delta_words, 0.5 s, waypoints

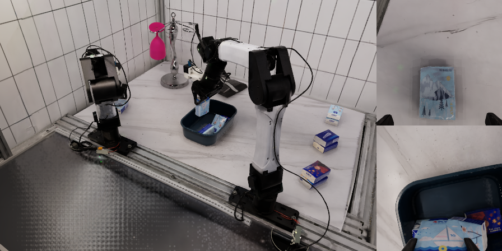R 52 556 916, -25 93 28, 71 -2 71, 42. L -310 634 1075, 17 83 54, 96 -1 -29, 88. Camera 718, 0 59 81, 100 -1 0

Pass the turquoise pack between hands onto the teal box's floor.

R left 16 up 6 away 17 tipaway 21 cw 4 tipright 5 close 6 L right 79 up 29 near 22 tipnear 6 cw 22 tipright 9 open 1
